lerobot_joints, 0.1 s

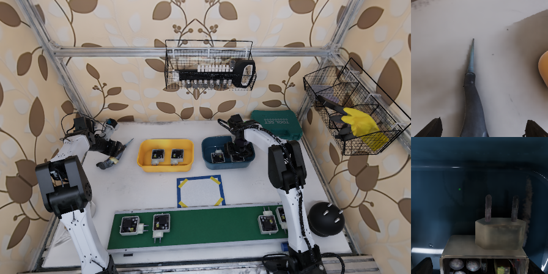R joints 15 137 112 -56 3 15, 483 -187 24, 16 0 -99, -1 -100 0, 79. L joints 15 127 102 -36 25 36, 535 372 89, 53 -30 -80, -48 -88 2, 75. Camera -107 30 867, 65 -7 -76, -9 -100 2
{"right_j1.pos": 14.8, "right_j2.pos": 136.7, "right_j3.pos": 111.8, "right_j4.pos": -56.5, "right_j5.pos": 3.1, "right_j6.pos": 14.9, "right_grip.pos": 83, "left_j1.pos": 15.0, "left_j2.pos": 126.9, "left_j3.pos": 101.6, "left_j4.pos": -36.4, "left_j5.pos": 25.1, "left_j6.pos": 36.2, "left_grip.pos": 79}

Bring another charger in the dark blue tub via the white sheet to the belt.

{"right_j1.pos": 14.8, "right_j2.pos": 136.5, "right_j3.pos": 111.4, "right_j4.pos": -56.2, "right_j5.pos": 3.1, "right_j6.pos": 15.0, "right_grip.pos": 70, "left_j1.pos": 15.0, "left_j2.pos": 126.9, "left_j3.pos": 101.6, "left_j4.pos": -36.4, "left_j5.pos": 25.1, "left_j6.pos": 36.2, "left_grip.pos": 79}
